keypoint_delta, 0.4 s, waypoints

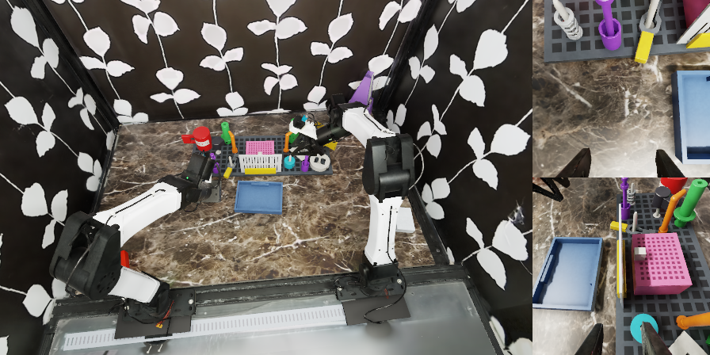R 90 738 599, -80 60 -2, 1 4 100, 30. L -193 784 465, 5 85 52, 100 -2 -6, 50. Camera 880, -1 84 55, 100 1 0

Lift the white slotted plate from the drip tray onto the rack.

R502479496497496506495492497 L500500500505500500496500500
